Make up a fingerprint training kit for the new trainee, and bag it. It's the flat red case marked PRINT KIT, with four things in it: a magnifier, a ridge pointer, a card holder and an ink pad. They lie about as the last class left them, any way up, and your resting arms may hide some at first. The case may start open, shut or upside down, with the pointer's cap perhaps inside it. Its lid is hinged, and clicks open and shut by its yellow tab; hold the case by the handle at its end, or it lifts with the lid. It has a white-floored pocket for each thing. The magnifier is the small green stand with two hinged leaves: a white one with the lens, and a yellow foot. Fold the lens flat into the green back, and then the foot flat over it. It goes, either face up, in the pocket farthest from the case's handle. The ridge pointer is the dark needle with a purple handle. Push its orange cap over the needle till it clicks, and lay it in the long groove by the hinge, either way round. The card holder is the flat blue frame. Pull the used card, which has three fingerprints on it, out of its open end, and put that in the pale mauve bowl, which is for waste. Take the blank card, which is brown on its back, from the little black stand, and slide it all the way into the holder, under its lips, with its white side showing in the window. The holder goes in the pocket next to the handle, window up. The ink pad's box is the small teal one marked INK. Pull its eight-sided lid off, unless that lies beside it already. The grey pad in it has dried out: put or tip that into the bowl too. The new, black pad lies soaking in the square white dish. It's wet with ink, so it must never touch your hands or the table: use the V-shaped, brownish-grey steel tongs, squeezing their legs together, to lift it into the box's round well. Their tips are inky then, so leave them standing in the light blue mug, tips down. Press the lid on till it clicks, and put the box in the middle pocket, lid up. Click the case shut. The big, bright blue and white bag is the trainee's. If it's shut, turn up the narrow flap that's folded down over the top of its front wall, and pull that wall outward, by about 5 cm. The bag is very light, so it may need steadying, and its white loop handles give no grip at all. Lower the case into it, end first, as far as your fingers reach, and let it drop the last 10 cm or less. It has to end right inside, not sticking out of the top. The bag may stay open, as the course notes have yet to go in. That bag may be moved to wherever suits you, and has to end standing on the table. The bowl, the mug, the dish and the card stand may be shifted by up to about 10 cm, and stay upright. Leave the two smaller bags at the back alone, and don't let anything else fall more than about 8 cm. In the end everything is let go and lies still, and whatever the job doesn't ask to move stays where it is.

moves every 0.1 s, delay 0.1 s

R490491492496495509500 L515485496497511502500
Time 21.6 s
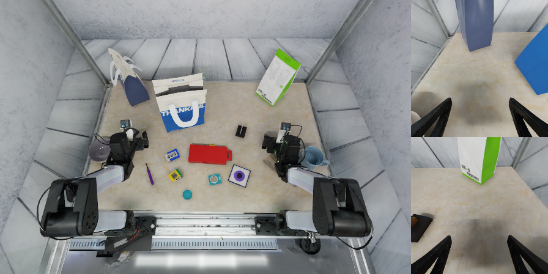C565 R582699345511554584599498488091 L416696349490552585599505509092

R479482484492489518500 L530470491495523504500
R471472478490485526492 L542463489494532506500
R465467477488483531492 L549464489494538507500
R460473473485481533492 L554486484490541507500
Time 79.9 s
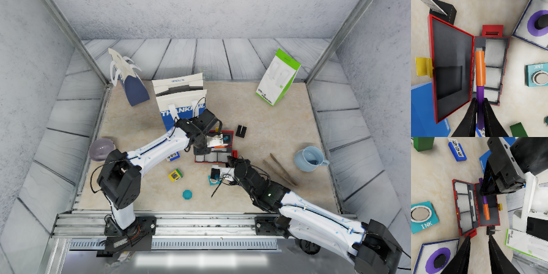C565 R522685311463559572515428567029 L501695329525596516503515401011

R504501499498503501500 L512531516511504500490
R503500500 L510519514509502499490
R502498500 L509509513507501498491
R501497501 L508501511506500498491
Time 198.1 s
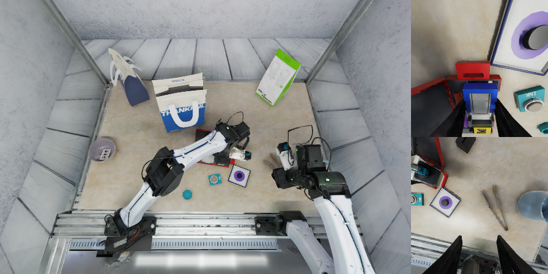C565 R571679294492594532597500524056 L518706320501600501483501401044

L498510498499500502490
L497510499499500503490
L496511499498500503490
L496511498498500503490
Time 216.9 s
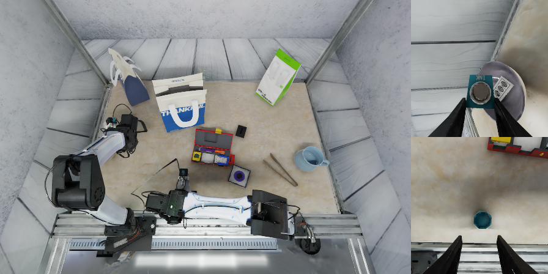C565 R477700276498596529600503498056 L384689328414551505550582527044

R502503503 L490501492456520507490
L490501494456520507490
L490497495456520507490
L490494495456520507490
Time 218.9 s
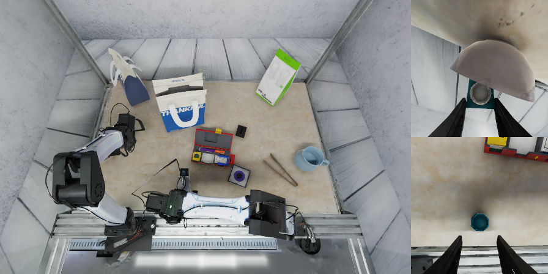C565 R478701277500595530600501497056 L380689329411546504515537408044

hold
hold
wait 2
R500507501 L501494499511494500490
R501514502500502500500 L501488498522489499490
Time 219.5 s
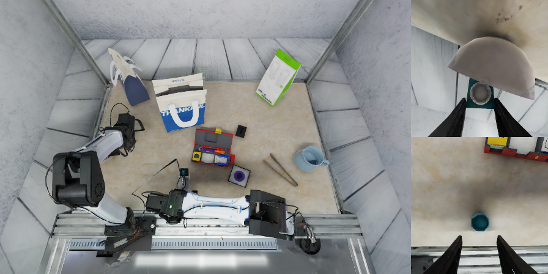C565 R478701277500595531600501497056 L380689328411546504515536408044

R502520503 L501485498531484499490
R505525504 L502483498537482499490
R507524505500502498500 L502482498541480499490
R506522506 L503483498543480499490
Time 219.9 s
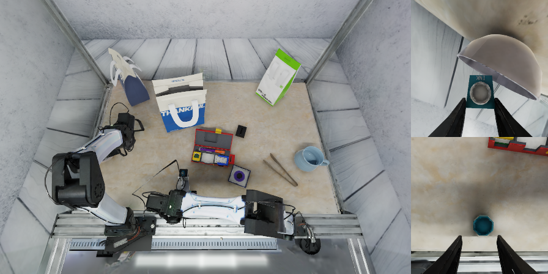C565 R477705278499595531600502497056 L380687328411546502527556421044

R505519506 L503484499543479499490
R506519506 L503485499543479499490
R507515504 L504486500543479499490
R508511503 L504487500544480500490
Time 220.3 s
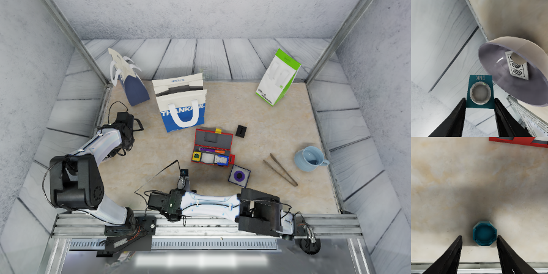C565 R476709279499595531600503496056 L380685327411546501540578453044

R509510502499501497500 L504487500544480500490
R510510502499501497500 L504487501544479500490
R510510502500501497500 L504488501544479500490
R510510502500501497500 L505488502544479500490
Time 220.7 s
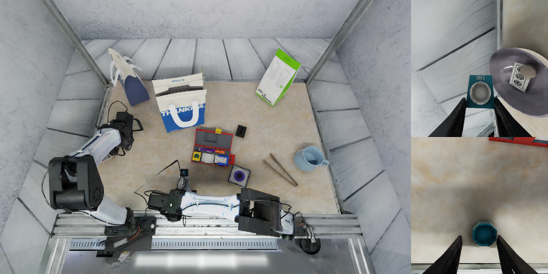C565 R476709279499595531600503496056 L380683326411546500546588493044

R509510502499501497500 L505489503544480500490
R509510502499501497500 L506489503544480500490
R509510502499501497500 L506490503544480500490
R510510502499501497500 L506489503544480500490
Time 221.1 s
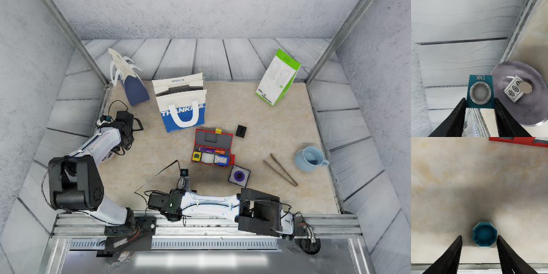C565 R476709279499595531600503496056 L381682326412547499544583535044

R510510502499501497500 L505490502533486500490
R509510502499501497500 L504491502522491500490
R509510502499501497500 L504491502513496500490
R509510502500501497500 L504492502509498500490
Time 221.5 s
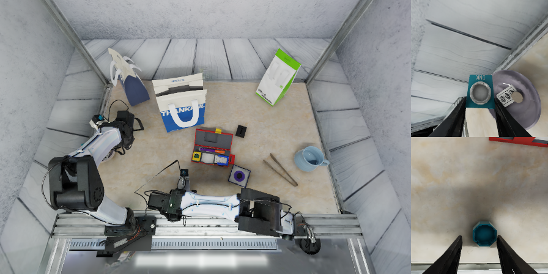C565 R476709279499595531600503496056 L381682326412547499537570561044

R509510502499501497500 L504492502507500500490
R509510502499501497500 L504492502505500500490
R509510502500501497500 L503493501504500500490
R510510502499501497500 L501495501
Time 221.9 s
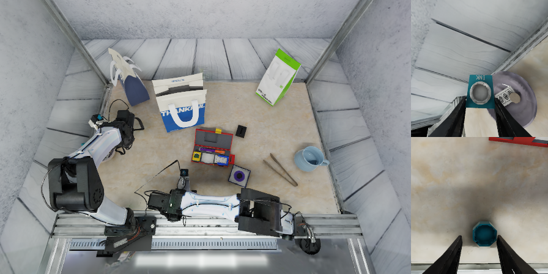C565 R476709279499595531600503495056 L382681327412547500536567565044

R509510502499501497500 L500498500
R509510502499501497500
R509510502499501497500
R509510502499501497500
R508502503500500497500
R506495505500500497500
R507493505
R506490504
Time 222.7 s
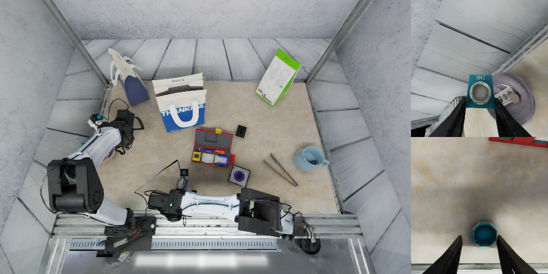C565 R477709279499595531600502495056 L382680327412547501536566566044

R505491502
R502491500
R501491500
R500491500
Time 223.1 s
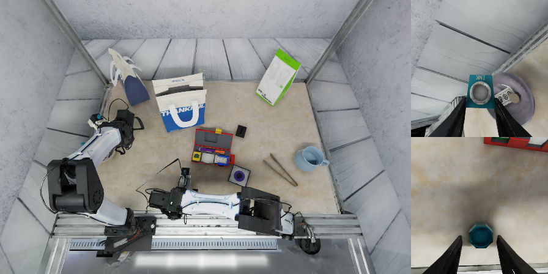C565 R478709280501595530600501495056 L382680327412547501536566566044

R500491500
R500491500
R500491501
R500492501
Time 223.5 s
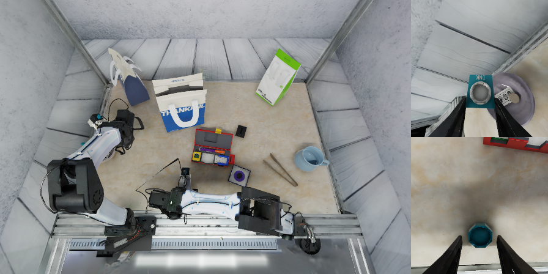C565 R478709280502595530600500495056 L382680327412547501536566566044

R499493501
R499494501
R498494501
R499495501
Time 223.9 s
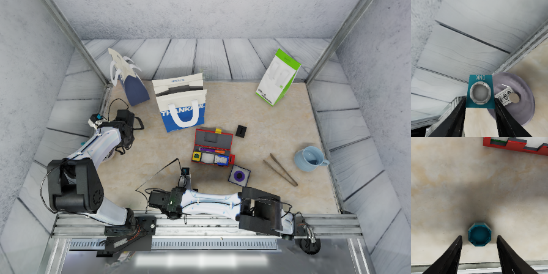C565 R478708280502595530600500496056 L382680327412547501536566566044

R499497501
hold
hold
hold
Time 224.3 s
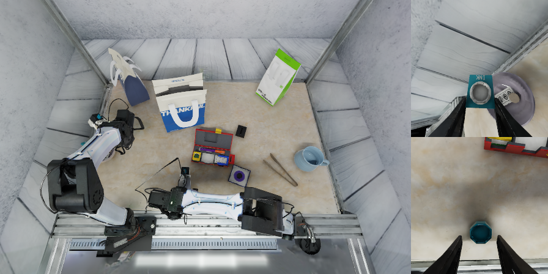C565 R478706280500595531600501496056 L382680327412547501536566566044

R501504500500499499510
R501507500499500499510
R502509500499500498507
R502512500
R502513499
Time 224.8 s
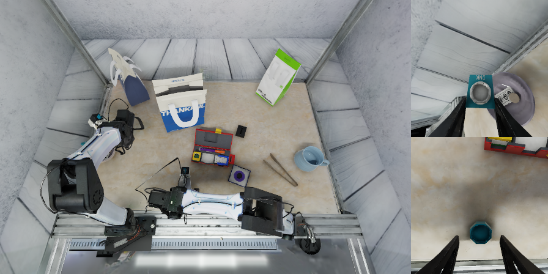C565 R478706280501595531600501496066 L382680327412547501536566566044

R503516499499500497500
R504519498499500496500
R505520498499500496500
R505520498499500496500
R505520498499500495500
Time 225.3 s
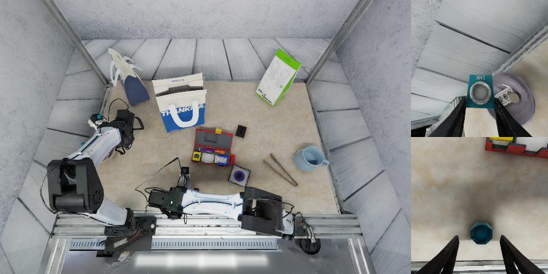C565 R477706280500595531600502496067 L382680327412547501536566566044

R506520498498500495500
R506520498498500495500
R505516498499500496500
R504510498
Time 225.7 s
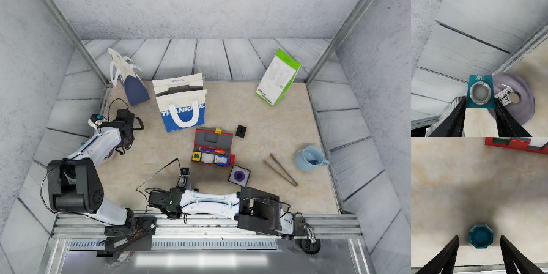C565 R478709280502595530600499496067 L382680327412547501536566566044

R503505498
R501502499
hold
R501500499499500500460
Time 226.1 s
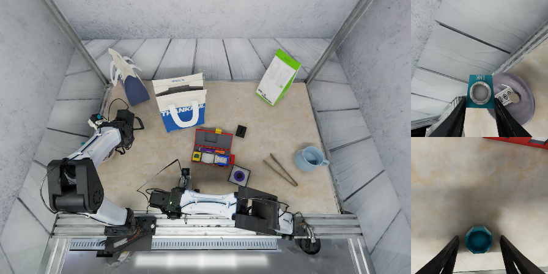C565 R479711280503595530600498496067 L382680327412547501536566566044

R501500499499500500460
R501500499499500500460
R500500499499500500461
R501500499499500500461
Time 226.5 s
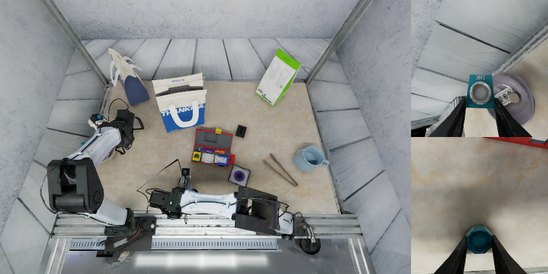C565 R479711280503595530600498496039 L382680327412547501536566566044

R501500499499500500461
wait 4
R501489499 L512502498500508497490
R501477499 L524505496500516494490
R503470502499499504490 L535509493499523491490
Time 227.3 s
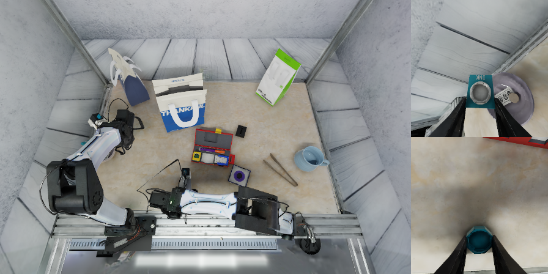C565 R479711280504595530600497496039 L383679326412548504538565565044

R504464506500499509490 L540514494497526490490
R504460513501498516490 L540518496496526489490
R504462517501498520490 L541520497496527488490
R502467518501497523490 L541520496496527488490
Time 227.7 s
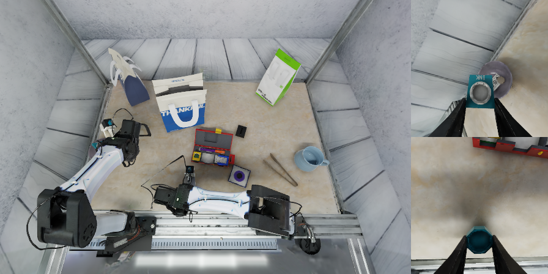C565 R484705281499596526600502496039 L394679323420554525558562553044

R498470518501497525490 L542519496496528488490
R495470517502496526490 L543519497496528488490
R492468517502495527490 L544520496496528488490
R491466518502495527490 L544520496495528488490
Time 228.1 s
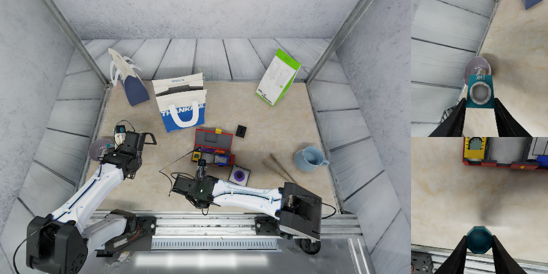C565 R490700285482596523598519496039 L406682320435562544576556534044

R491465518502495527490 L545520495495528488490
R492465518503495527490 L545519495496529488490
R493465517503495527490 L547520494496529488490
R493464517503495528490 L547519494496529488490
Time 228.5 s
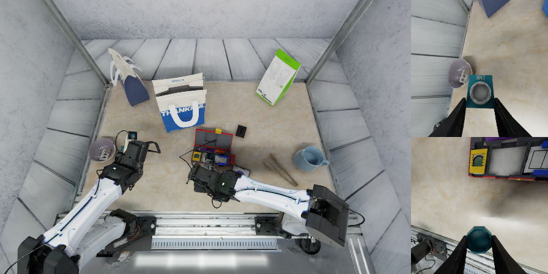C565 R493695289463590521592539497039 L417684318455568557587548511044

R493462518503495528490 L549518495496529487490
R492461518504495528490 L549517494497530487490
R493460517504494528490 L550517494497530487490
R494460517504494528490 L551516493498530487490
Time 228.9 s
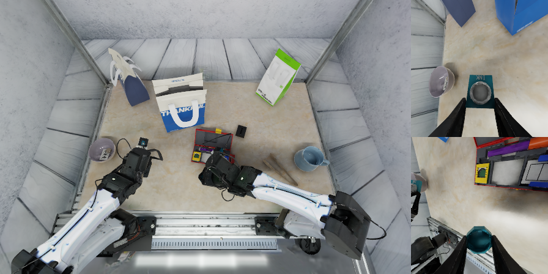C565 R497690294445581519582557496039 L429687315478573565591539487044

R495460516504494528490 L552515493498531487490
R495459516505494528490 L552513493498531487490
R495457515506493528490 L552512493498531486490
R496456516506493529490 L554511493499531486490
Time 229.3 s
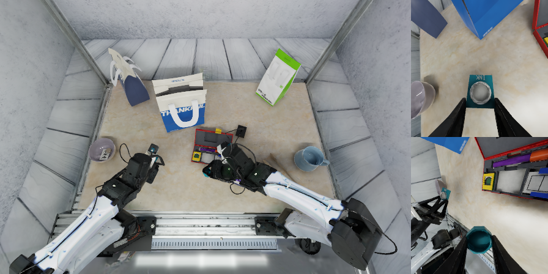C565 R500685299429568517568573494039 L441691312502576565588530462044

R497455516507493529490 L555510491499532485490
R498455515507493528490 L555509490500532485490
R499453514507493528490 L555507490500532485490
R500452514507493528490 L555508489500533485490
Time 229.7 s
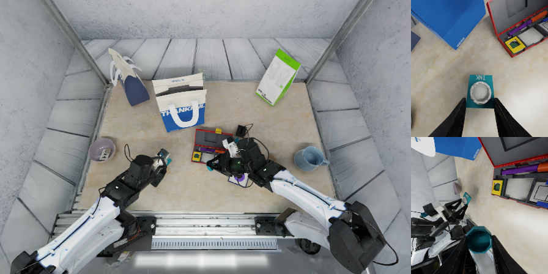C565 R503680304416552515551586493039 L453693309526576560578520440044

R501453514507494528490 L556507489500533485490
R502455513507494528490 L556505488500533484490
R503457513506494527490 L556503487501534484490
R504458514506494527490 L555502485501534483490
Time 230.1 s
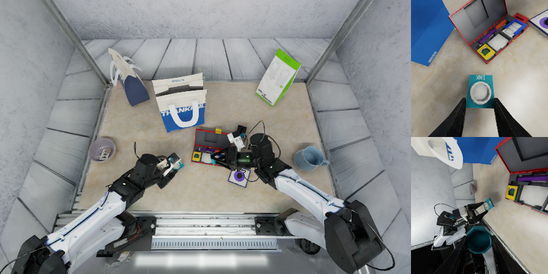C565 R506673308407534514533594494039 L463697307545575549563513424044

R505455514507494527490 L555501484501534483490
R502460508508494520490 L554500483501534482490
R500464503509495514490 L554498483502534481490
R497469499510496509490 L554494484503534480490
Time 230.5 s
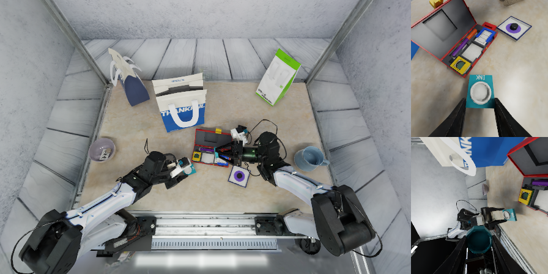C565 R508668313402513512512599491039 L477701303564571530539503408044

R498476500509497506490 L555489485503534480490
R498481501508499505490 L556488487504530480490
R499483502507499504490 L553491488504526482490
R499486502506500503490 L539493488503520485490
